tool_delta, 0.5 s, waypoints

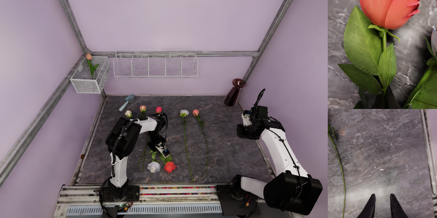R 442 692 420, 8 91 40, 99 -1 -17, 24. L -21 851 382, 20 93 -29, -81 -1 -59, 3. Camera 866, 1 75 66, 100 -1 0

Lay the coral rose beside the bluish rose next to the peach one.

R500500500500500500501 L521503440500499500497
